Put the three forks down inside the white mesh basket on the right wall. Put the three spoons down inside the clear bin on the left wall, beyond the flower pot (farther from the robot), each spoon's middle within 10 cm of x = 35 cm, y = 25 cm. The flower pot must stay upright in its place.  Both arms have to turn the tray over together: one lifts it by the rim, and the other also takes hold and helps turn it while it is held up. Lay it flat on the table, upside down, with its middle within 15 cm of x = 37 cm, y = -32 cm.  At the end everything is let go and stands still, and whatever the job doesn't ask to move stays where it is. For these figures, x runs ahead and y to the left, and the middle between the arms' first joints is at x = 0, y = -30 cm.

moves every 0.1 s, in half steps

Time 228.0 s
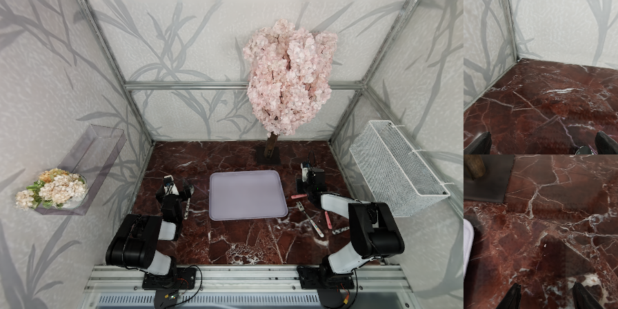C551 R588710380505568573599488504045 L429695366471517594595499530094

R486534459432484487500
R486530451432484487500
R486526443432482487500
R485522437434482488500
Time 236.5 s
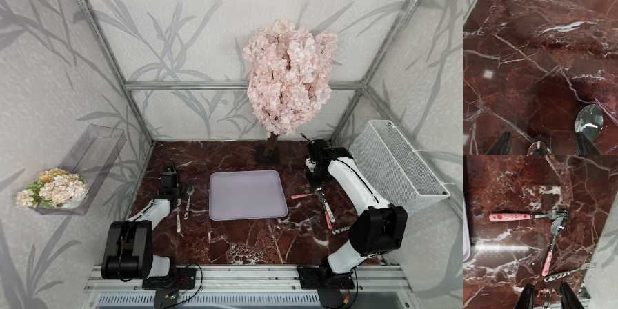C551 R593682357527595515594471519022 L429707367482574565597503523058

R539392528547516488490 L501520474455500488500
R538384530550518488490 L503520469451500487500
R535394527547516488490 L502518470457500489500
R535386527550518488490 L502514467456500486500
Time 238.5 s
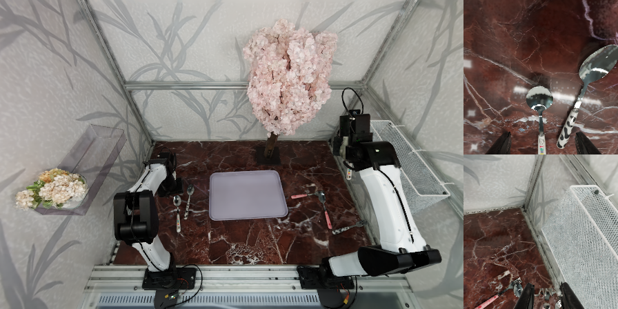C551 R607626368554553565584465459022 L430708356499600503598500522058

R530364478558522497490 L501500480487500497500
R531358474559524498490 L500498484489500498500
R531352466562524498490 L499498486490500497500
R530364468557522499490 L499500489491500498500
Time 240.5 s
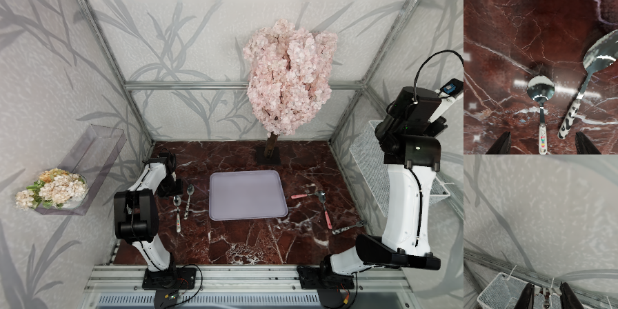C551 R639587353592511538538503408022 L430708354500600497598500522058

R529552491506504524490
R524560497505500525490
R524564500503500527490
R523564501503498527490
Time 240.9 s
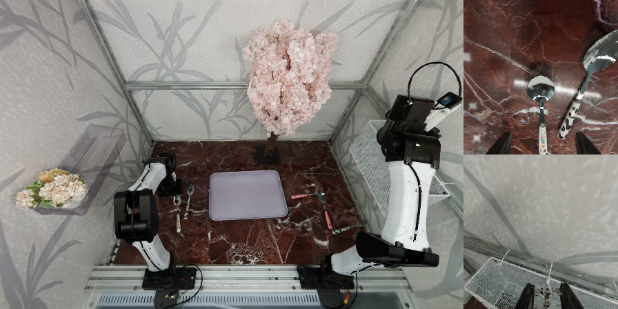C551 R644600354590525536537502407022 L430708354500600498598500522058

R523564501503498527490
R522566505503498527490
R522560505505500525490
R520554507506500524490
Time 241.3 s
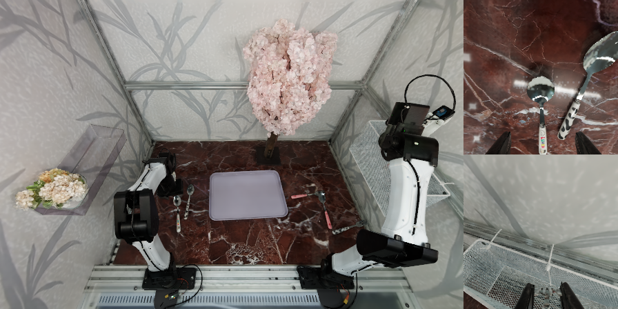C551 R648614356584540535537503407022 L430708354500600498598500522058

R520548507507500522490
R516536506506500518490
R515526505508500515490
R512518505508500512490
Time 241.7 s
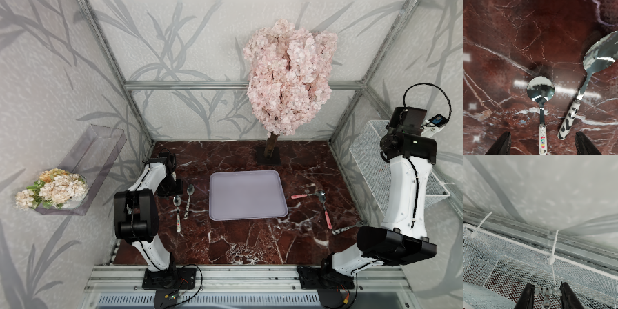C551 R650623357579551534538504407022 L430708354500600498598500522058

R513512500509502508490
R513502500509502505490
R511496499510502503490
R511492499510502501490
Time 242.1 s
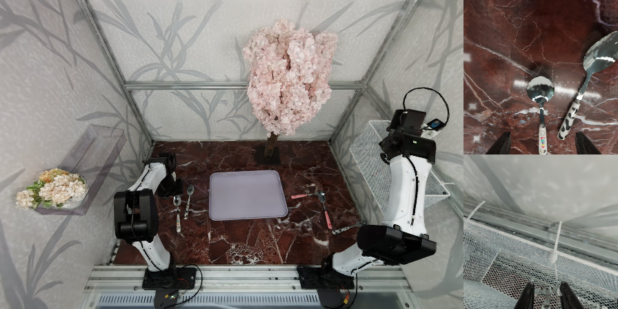C551 R651628358576556534538505408022 L430708354500600498598500522058

R511492499510504501490
R511494499510504501490
R513492500510504501490
R511492499510502501490
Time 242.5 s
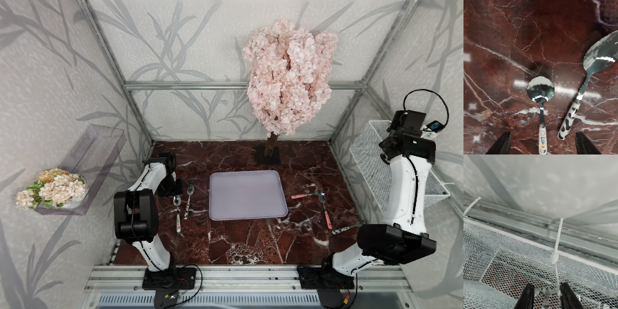C551 R651630358574558534538506408022 L430708354500600498598500522058

R511490499508502499490
R510490498507502498490
R507488498507502498490
R508488497505502497490
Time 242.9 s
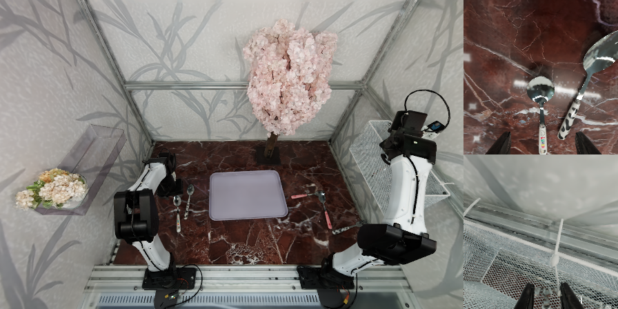C551 R652630359574558534538507408022 L430708354500600498598500522058

R507488495505502497518
R507488495505502497518
R505488497504502498516
R503488497
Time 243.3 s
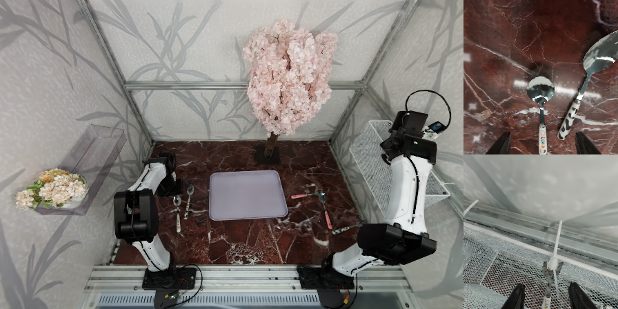C551 R653630359574558534537507407038 L430708354500600498598500522058

R501488496
R500488497
R500488497
R500488497
R500488497
R500488497
R500490497
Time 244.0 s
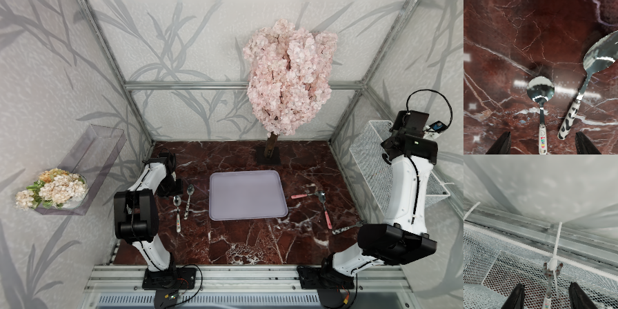C551 R653629359574557535537508407039 L430708354500600498598500522058

R500494497
R500496497
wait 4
R488476492502500494500 L499526504
R476454488506500490500 L498548506
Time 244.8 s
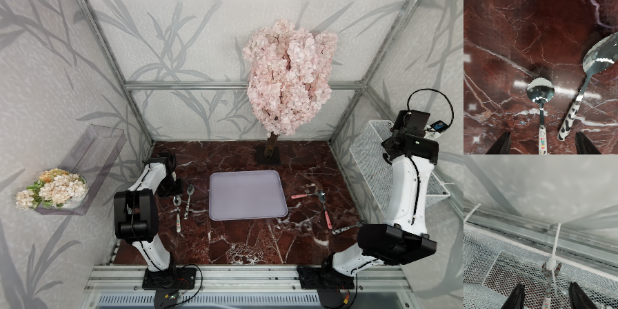C551 R652628358575556535537508407039 L430708355500600499598500522058

R478454486506502490500 L497550503
R473462485505502491500 L497556500497498500500
R476478485502502494500 L497552503
R482494490 L497542503
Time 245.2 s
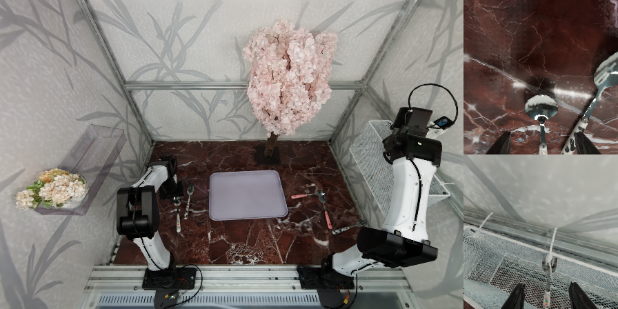C551 R649622356577552537537510408039 L430716355500600498598500522058

R481496492 L500542500
R481496492 L500538500
R481496494 L500534497
R482492493 L501534496
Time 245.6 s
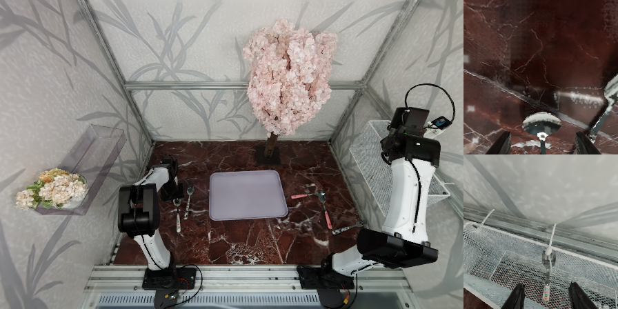C551 R647621355577552536537509408039 L430720356500600499598500522058

R484490491 L501530496
R482490490 L501530496
R485494493 L501526493
R485494493500502497500 L501520493
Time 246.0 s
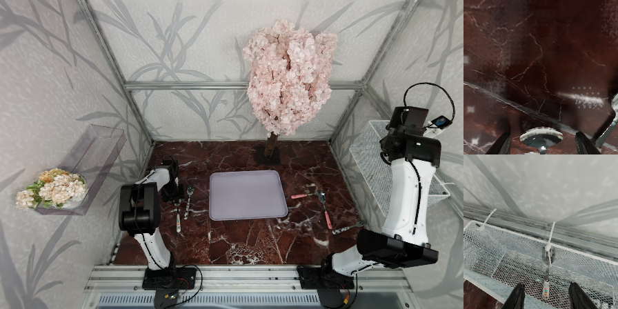C551 R645620354578552536537509408039 L430722356500600499598500522058

R482494493 L501514490
R482492493 L502512491
R487494494 L501512490
R494496495 L502512489
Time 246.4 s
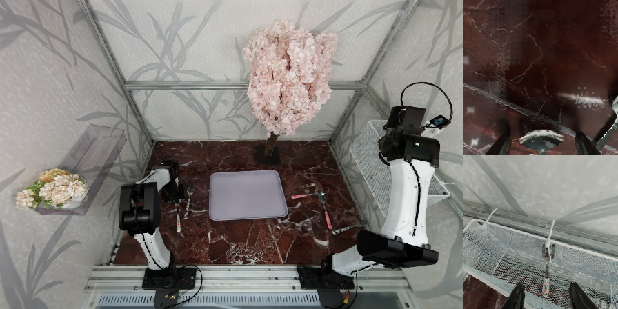C551 R643619353578551536537509407039 L430723356500600499598500522058

R495498496 L501512490
R496498499 L501508493
R496498499 L501506496498498499460
L501506496498498499460
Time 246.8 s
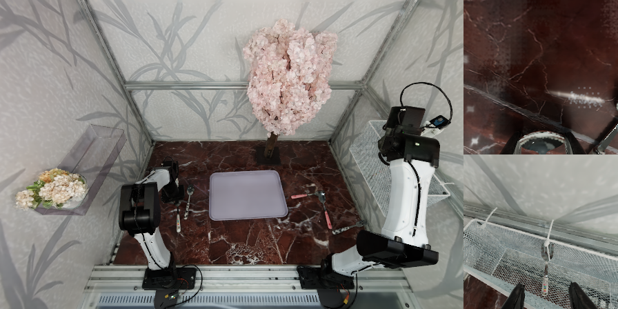C551 R643619353578551535537508407039 L430723356501600499597500522038

L501506496498498499461
L501506496499498502464
L498504496499498502464
L501504496499498502464
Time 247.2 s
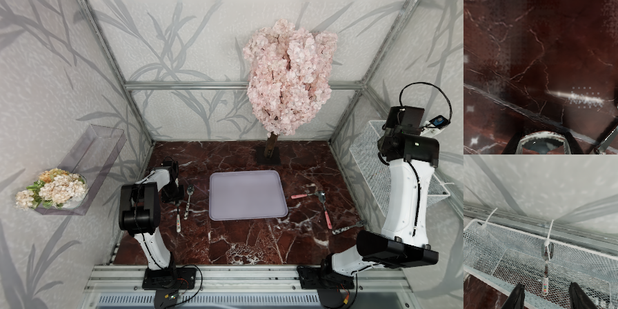C551 R643619353579551535536508407039 L430723356500600499597500523037

L501504496
L501506496
L501504496
L501504496
L501504496
L501504496
L501504496
L501504496
R477502493500488500500 L498476499500502503490
R453502484500476500500 L499446502502504504490
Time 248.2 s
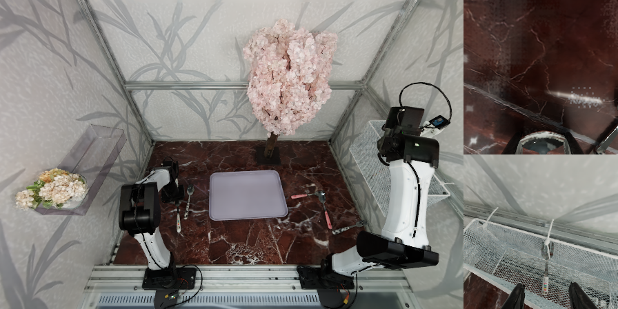C551 R641619352578551537538508408039 L430723355500600498597500523037

R436504476497468500500 L496420505502506507490
R435512481496464502500 L493392518510510513490
R438528492492462503500 L488376526516514519490
R445544500486462504500 L486380522516516521490
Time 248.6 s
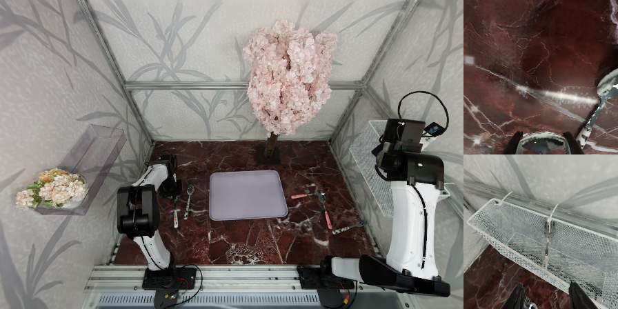C551 R631619345571551548552508415039 L428713358496600502597504522037

R451562508482462506500 L487386521515520526490
R454570511481462507500 L489388519514522530490
R458574512481464507500 L486392520515522531490
R464578514481464507500 L482384521519522533490
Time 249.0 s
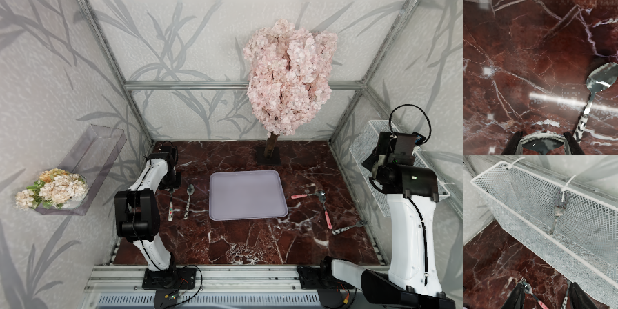C551 R625628343562558553564502423039 L426701362484598508598514515037

R469582515479466509500 L477380520521520534490
R473584516481468510500 L476378522521520534490
R477584517481470510500 L478374526523520535490
R480584514481472510500 L479374524523522535490
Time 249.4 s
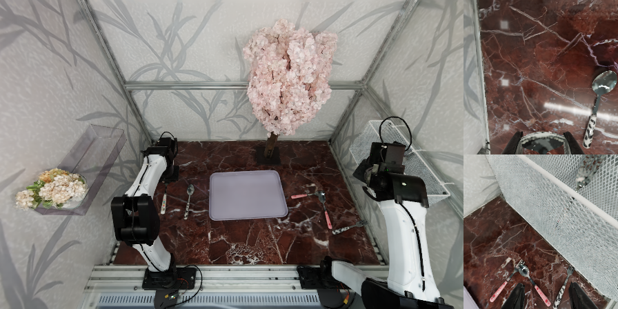C551 R621641343552566554574497433039 L423688367472594518596527509037

R483580514482474508500 L478374523523522535490
R484578513484476510500 L480372523523522535490
R487576512484476510500 L483368523524522536490
R488572511487476510500 L486370522524520536490
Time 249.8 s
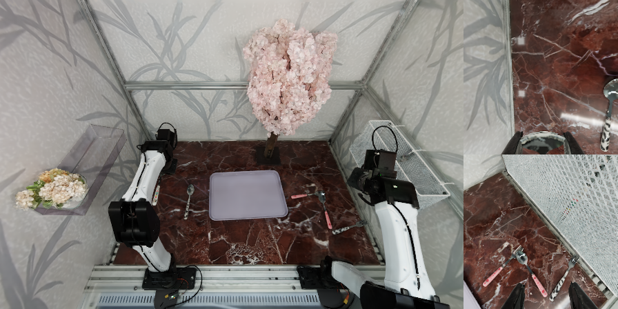C551 R619653343544573552580494441039 L420675371461588528592539503037

R487570510487476510500 L489366519524520536490
R485568508487476510500 L490362518523520538490
R487566510488476508500 L493362515523518538490
R488566508488478508500 L497362510523518538490
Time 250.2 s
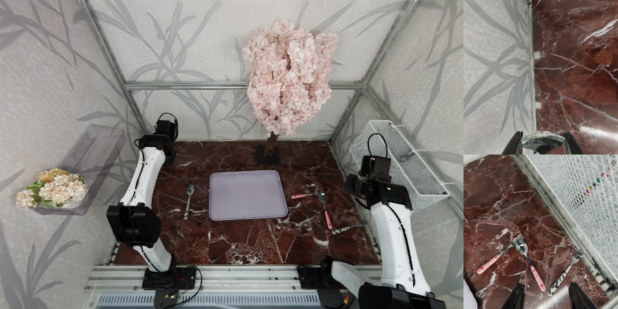C551 R618662342537579550586492449039 L419661376452579539585552499037

R486564507488478508500 L498364506523516538490
R486560507489478509500 L498362506523516538490
R488558505489478509500 L497356500524514539490
R489558504491478508500 L497354497524512539490
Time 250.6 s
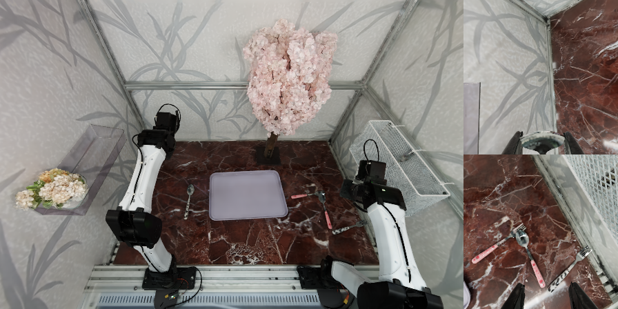C551 R616671342531583547590491457039 L419646378444568548576565496037

R487558502491478508500 L497354495523510541490
R490544502493482508500 L497382492519508530490
R490540502493484508500 L489386491518506531490
R490542502493482508500 L484386491517506533490
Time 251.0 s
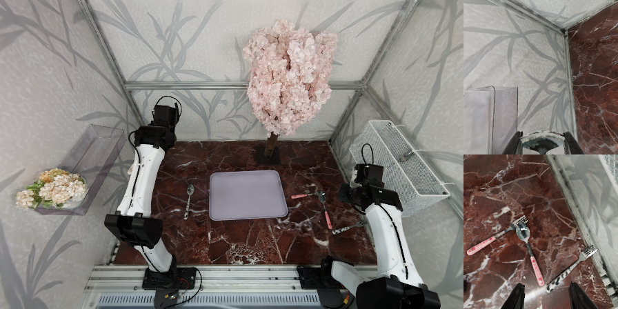C551 R616676341527585545593491463039 L418634379438557554566575496037

R490552499491482508500 L481370494521506537490
R488558495489480509500 L467364498523504538490
R488556495489480509500 L455370501521502537490
R489552498492482509500 L451384502519502533490
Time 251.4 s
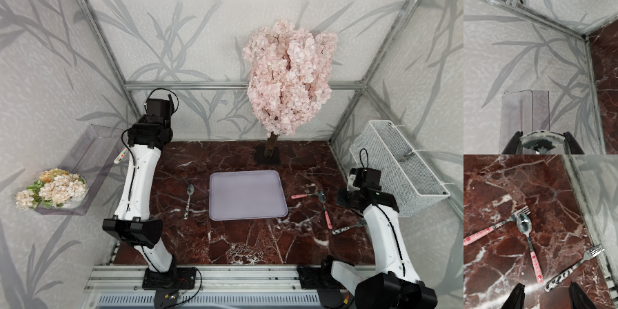C551 R615683340522588543595491470039 L414620380433544559554584498037

R489552498492482509500 L433402498515496529490
R488554495491482511500 L423418494513492525490
R490548497492482509500 L430428493514492520490
R488548495491484511500 L429438484515488516490
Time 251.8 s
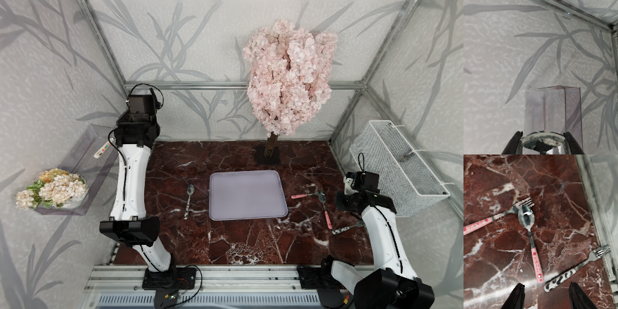C551 R614688339518589541597491476039 L402614379426537556545589501037

R488550495491482511500 L430444477514486512490
R488548495491484511500 L436452474513486509490
R488550492491484511500 L433466471513484503490
R487550491492484512500 L433476471514484499490
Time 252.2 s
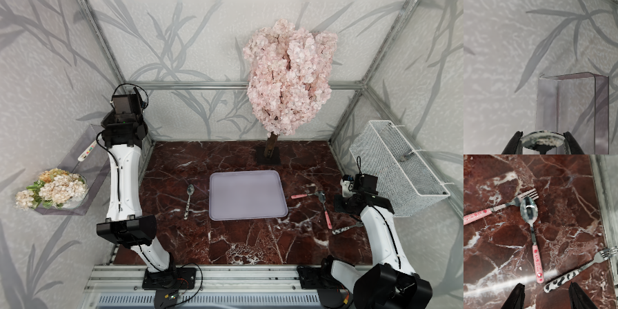C551 R614692338514591539598492482039 L389613375420536548543590505037

R488544492494488510500 L450478478514488496490
R488546490492486512500 L456498486513488488490
R487546491492486512500 L463514494514490480490
R487540491494488510500 L474508493513492482490
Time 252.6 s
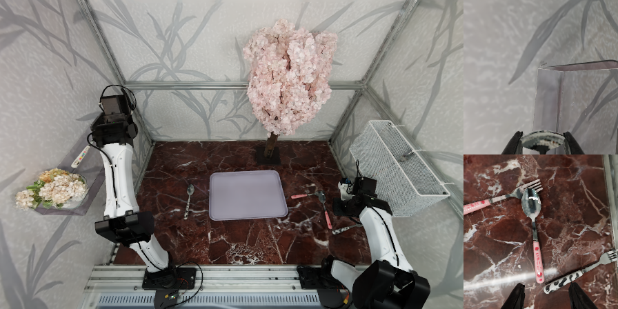C551 R613697337511592537599493487039 L380618373419541541548587509037

R485540490494488510500 L480512493514494480490
R487536491495488512500 L490508494514496480490
R488538490495490512500 L491508495515496479490
R488536490494490513500 L490506497514496480490
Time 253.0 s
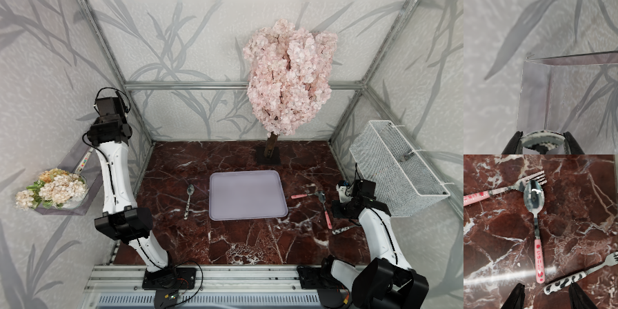C551 R613700335509593536599494490039 L377624372422550538557581511037

R487534491494490510500 L494502500513498485490
R485532493494490510500 L497496500513500488490
R487532491495492512500 L498490499513500490490
R487530491495492512500 L498484499514500493490
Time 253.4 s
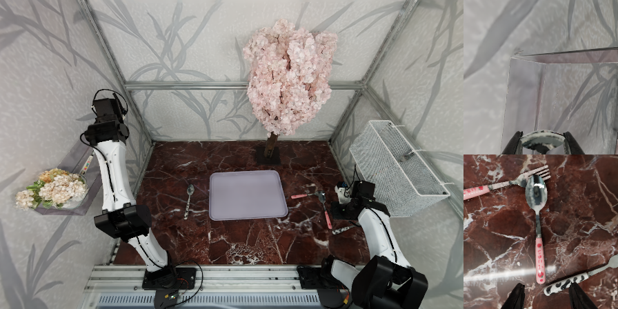C551 R613702335508593535600494493039 L376628372425554537562578512037

R487532491494492513500 L500482497512498495490
R485534490494492513500 L501484498512500495490
R484536488492492512500 L503484500511500496490
R486532488494492510500 L503486500510500498490
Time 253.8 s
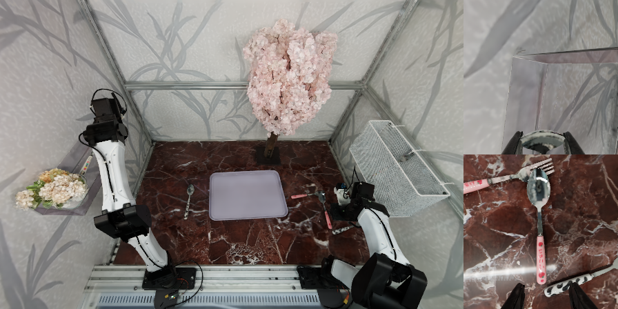C551 R612704334506594534600495495039 L375627372425555537562577513037

R487526491495494512500 L503486500510500498490
R487522494497496510500 L503486500510500498516
R487522494497496510500 L503486500510500498516
R487522491497496510500 L503486500510500498515
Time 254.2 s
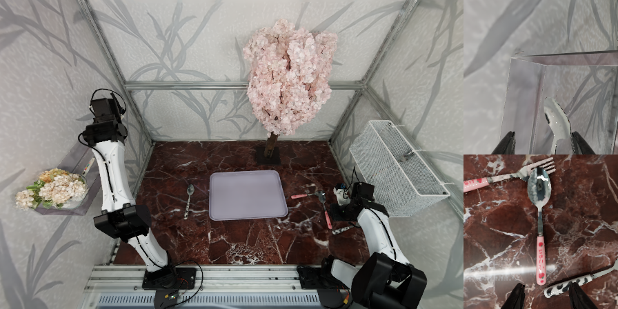C551 R612704334506594534600496496039 L375628373426556539565575515051

R487520491495496512500 L501484498506500502500
R488516492497498510500 L501482498
R493510496498498506500 L500482497
R494504498 L500484497
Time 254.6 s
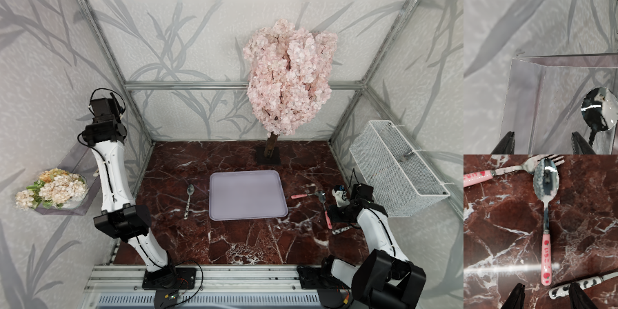C551 R611707333501595532600499497039 L376627373427556539565574516052

L500486497
L500488497
L500488497
L501490496
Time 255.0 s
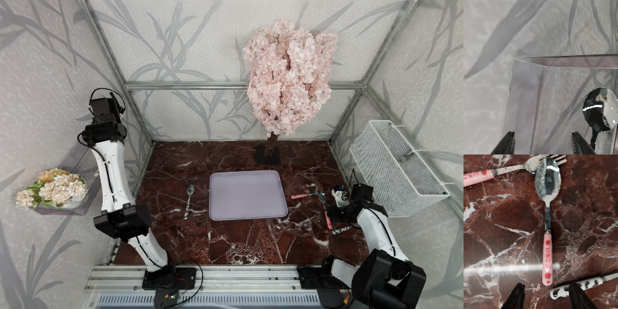C551 R610707333501595532600500497039 L375627373426555540564575516052

L501490496
L501492496
L501498498
hold
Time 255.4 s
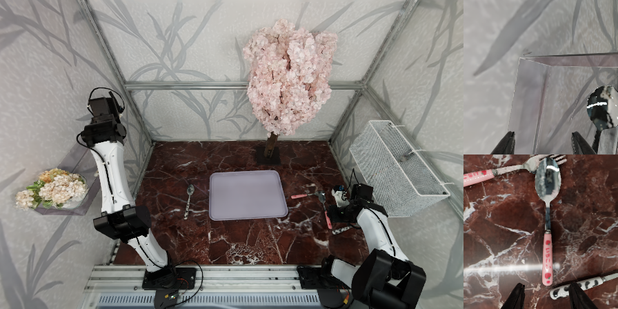C551 R610707333501595532600500497039 L375625372425554540563576517052

L500504503
L499504502
hold
hold
L500504503
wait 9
R503526503 L513480503506500508500
R502552504 L527456505511500518500
R500550503 L524458502510500516500
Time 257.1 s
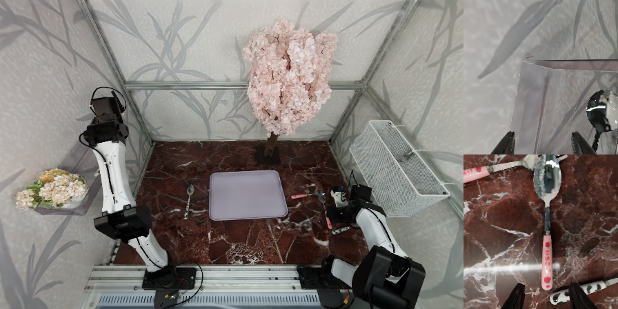C551 R611711333501595531600500497039 L377624374424550541561577518052

R502554501502502501500 L527460497507500514500
R505546510506502500500 L521466491505498510500
R503540508 L516476490503498508500
R502540504 L522476493505498507500
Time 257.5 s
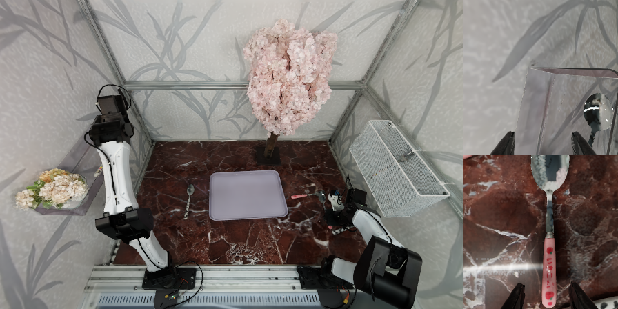C551 R611718333500595530600501497039 L380620374422546542558580519052

R503532505506502500500 L521476491503498505500
R502532504 L519478490503498505500
R502530501 L518478489505498504500
R502526501 L518484489
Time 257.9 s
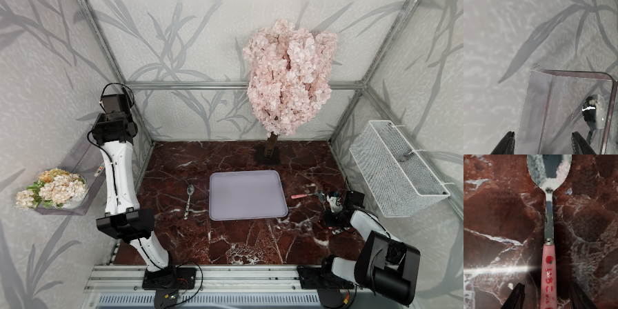C551 R611722334501595531600500497039 L383619375421544543556581520052

R500524500 L518484489
R498520499 L516484487
R498516499 L515488489502498501500
R498512496 L516492490
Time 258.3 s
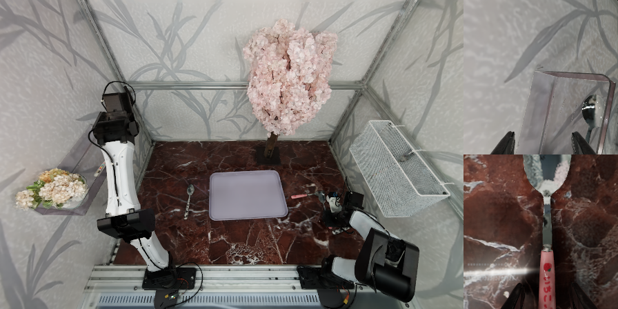C551 R611723335501595533600500497039 L384616375421542544555581521052

R495512493 L518494492499498502500
R497512492 L512496492
R495512490 L507502492
R495512490 L504502493
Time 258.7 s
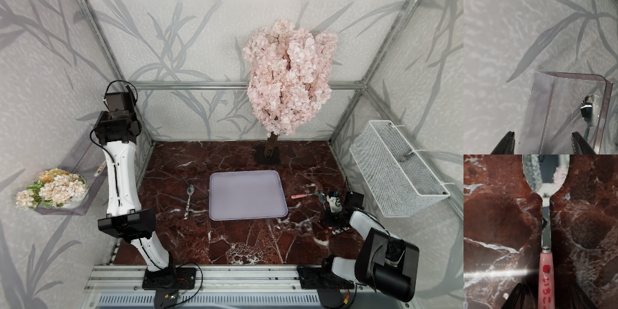C551 R612723335501594533600500497039 L386615375420541544554581522052

R495512490 L504504493
R495512490497502500461 L504504493
R494512489497502500461 L504502495
R493512486494502500484 L504502495
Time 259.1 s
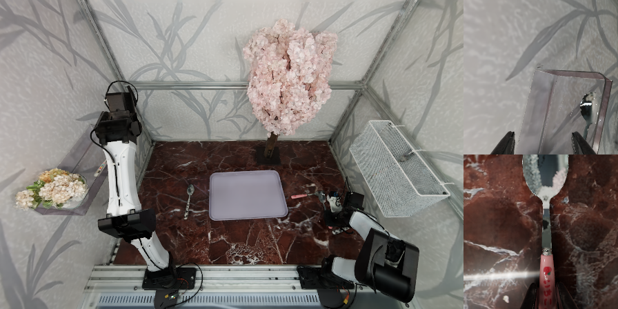C551 R612723336502594535600500496014 L386616374420542543554581522052

R496512486493502502487
R496512486493500502487
R495512485493500502487
R495512485493500502490
R496512486493500502490
R495512485493500502490
R495512485493500502490
R495512485493500502490
R495512485493500502490
R495512485493500502490
R495512485493500502490
R485488490495498503490 L527512497505502491500
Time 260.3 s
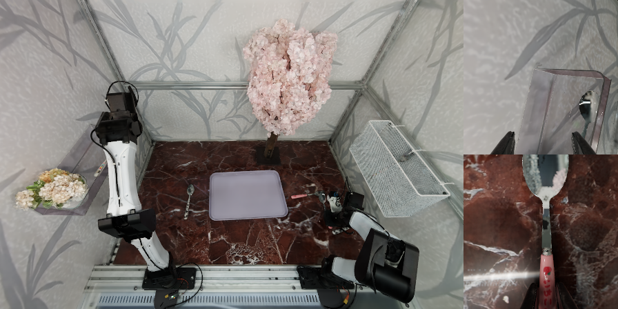C551 R612723336502594535600500496014 L387616374420542543554581522052

R477464493495496506490 L555526494508504481500
R471440496496496507490 L575538493511506472500
R456430512502492513490 L582546491512506468500
R441430526508488518490 L580554490512504465500
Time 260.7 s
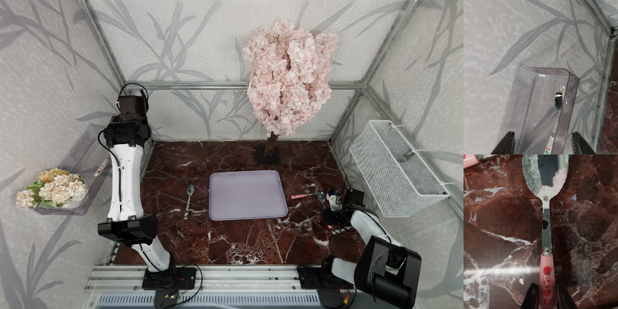C551 R608717335498594533600503498014 L398619372426547548563574524052

R428438525509486523490 L582558491510504464500
R415446525509486529490 L582556494510504461500
R409448530511484530490 L582554494510504461500
R403448533514484533490 L582554494509502462500
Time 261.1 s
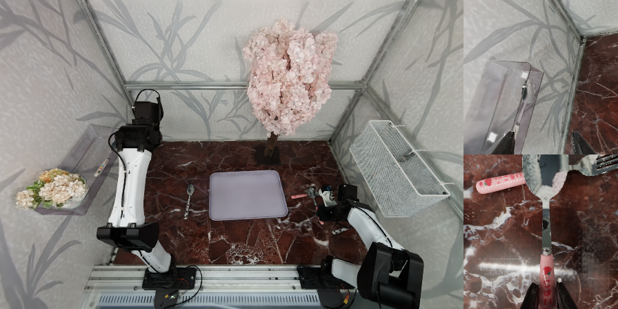C551 R596713337485593533599514505014 L411625371436556553575561526052

R427454530512488526490 L559544493505502470500
R426452528513490527490 L558542494505500470500
R420448529512488529490 L562544492503500469500
R405442531514484533490 L577548493505502467500
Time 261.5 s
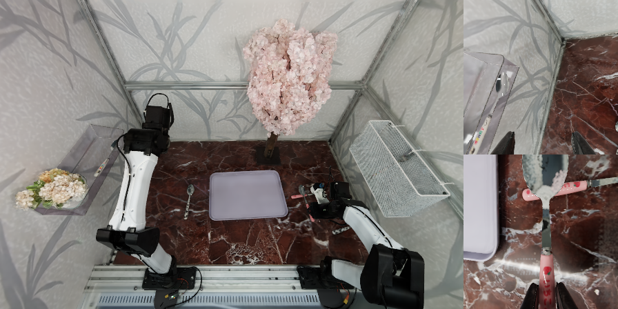C551 R585710339472590533596526511014 L421630370445561556583549528052

R426446528513488527490 L561540494502502473500
R426444528513488527490 L560538491501500472500
R420442526514486530490 L563538491502500470500
R404434529514482533490 L579544488500502466500
